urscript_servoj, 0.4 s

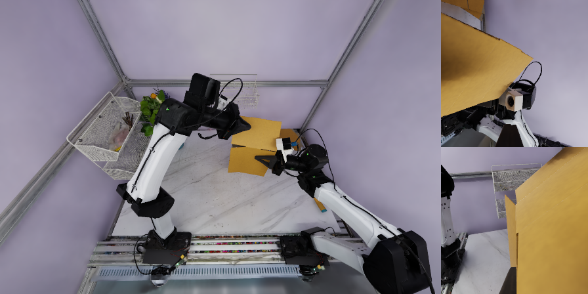R joints 15 66 42 29 -66 6, 258 -70 327, 17 99 1, 99 -17 -2, 2. L joints -36 102 142 -72 34 -64, 279 -6 469, 25 -86 -44, 2 -45 89, 0. Camera -81 70 798, 63 2 -78, 4 -100 1
servoj([0.2657, 1.1532, 0.7330, 0.5072, -1.1463, 0.1128]) # right
rq_move(250) # right
servoj([-0.6276, 1.7877, 2.4854, -1.2565, 0.5868, -1.1150]) # left
rq_move(255) # left

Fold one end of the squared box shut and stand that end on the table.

servoj([0.2655, 1.1597, 0.7310, 0.5259, -1.1477, 0.1139]) # right
rq_move(255) # right
servoj([-0.6266, 1.7883, 2.4791, -1.2440, 0.5857, -1.1145]) # left
